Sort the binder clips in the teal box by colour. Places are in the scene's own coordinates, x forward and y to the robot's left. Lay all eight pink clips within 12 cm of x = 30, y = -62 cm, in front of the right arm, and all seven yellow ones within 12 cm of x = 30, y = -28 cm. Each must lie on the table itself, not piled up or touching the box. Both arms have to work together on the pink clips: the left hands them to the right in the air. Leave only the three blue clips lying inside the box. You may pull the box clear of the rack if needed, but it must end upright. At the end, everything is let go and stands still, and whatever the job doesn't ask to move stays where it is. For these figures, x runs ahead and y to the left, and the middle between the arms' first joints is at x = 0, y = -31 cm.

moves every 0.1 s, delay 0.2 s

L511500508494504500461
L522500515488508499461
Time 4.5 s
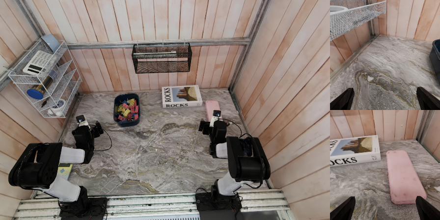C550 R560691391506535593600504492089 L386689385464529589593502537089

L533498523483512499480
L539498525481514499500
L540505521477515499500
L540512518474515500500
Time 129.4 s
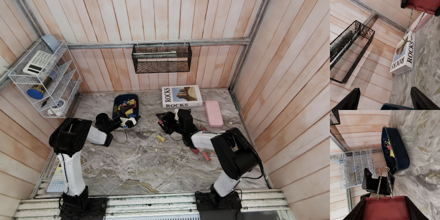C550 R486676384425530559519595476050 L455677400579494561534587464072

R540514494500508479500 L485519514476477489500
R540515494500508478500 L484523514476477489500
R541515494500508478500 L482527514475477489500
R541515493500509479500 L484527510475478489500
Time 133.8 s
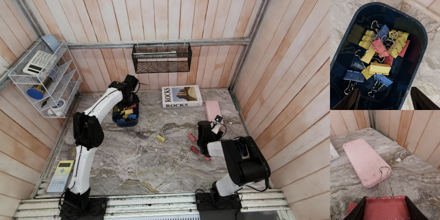C550 R568696381555544571579499439050 L438688418484590540586493550072

R502499498 L497506496
L498502498
L499501499
L499501499
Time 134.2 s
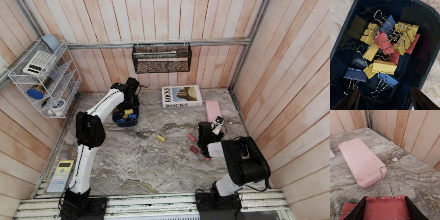C550 R569696379557544569578498437050 L438692416482592535586497551072

hold
hold
hold
hold
hold
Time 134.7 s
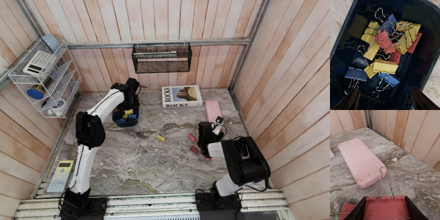C550 R569696379557544569578498437050 L438693416482592535586498551072

R500503501 L496511508500501500500
R500506501 L492523515500502501500
R500506501 L492523515
R499510501 L495522513
R499514500 L500515510501503500500
R499517500 L504507509502503499500
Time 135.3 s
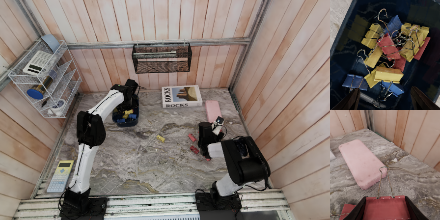C550 R569696379557543570578499437050 L434698418480592533585500552072

R499517500 L505505507502503499500
R499515501 L505505505
R499514502 L504504503
R499515502 L504503503
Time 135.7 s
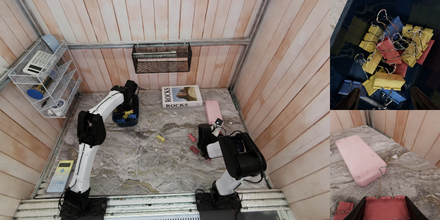C550 R569700379557543569578498437050 L434700420481592534586499552072

R499515502 L504502503
R499515501 L503505504
R499514501 L502509504
R499511501 L501509503
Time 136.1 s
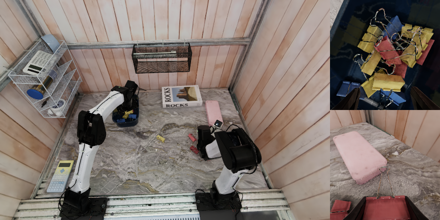C550 R569704379558543569578498437050 L434701420481592535586499551072

R499511501 L499510502
R499511501 L499509503
R499512500 L498508503
R499513500 L498508504
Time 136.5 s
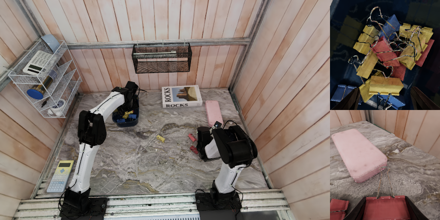C550 R569707379558543570578498437050 L435703421482592535587498550072

R499513500 L498508504
R499513500 L498507504
R499511500 L499503504
R499507500 L499500503
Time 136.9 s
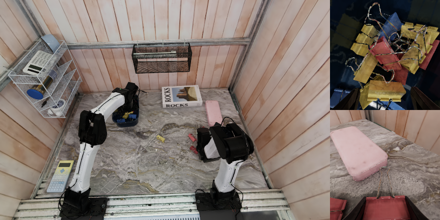C550 R569709379558543570578499437050 L434705422482592535587499550072

R499506500 L500498503
R500506499 L500498503
R499507499 L500498503
R500506499 L500498502
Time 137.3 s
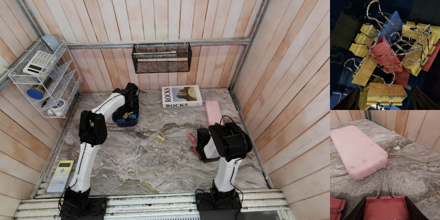C550 R569710380558542570578499437050 L434706422481592534587499550072

R500505499 L500498503
R499502500 L500498502
L501498502
hold
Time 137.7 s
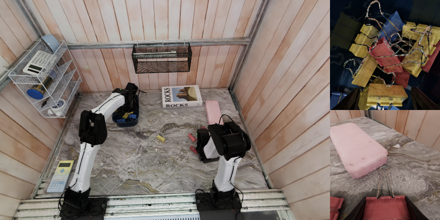C550 R569711379558543569578498437050 L434706422482592535587499550072

hold
R499501500499499500514 L500500500500500500471
R499501500499499500513 L500500499499500500471
R500501500500499500509 L500500499499500500485
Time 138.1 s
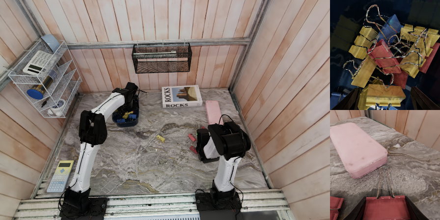C550 R569711379558543569578498437052 L434706423482592535587498550065

R500500500 L500500499499500500492
L499501498499500501492
L499501498499500501492
R495485493498499501500 L500490496
